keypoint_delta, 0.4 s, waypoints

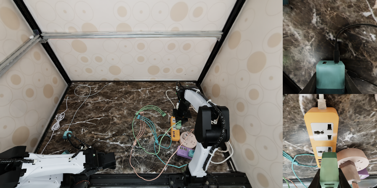R 235 714 362, -3 97 -25, 99 0 -11, 26. L -262 779 161, -29 91 29, 72 1 70, 40. Camera 798, 0 77 64, 100 0 0

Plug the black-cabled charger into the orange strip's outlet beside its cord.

R500505502525498493475498499 L500500500471500472529500528
